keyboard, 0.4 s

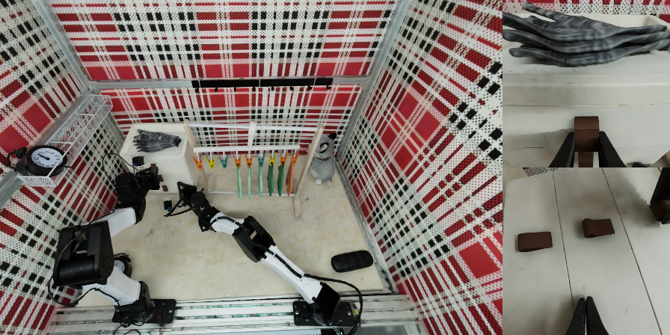R -330 796 607, -67 -8 74, 20 -98 7, 0. L -415 687 601, 3 19 98, 100 -1 -3, 20. Camera 885, 0 75 67, 100 0 0

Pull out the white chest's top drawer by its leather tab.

R> a2 s2 L> a1 r3 s9 x20
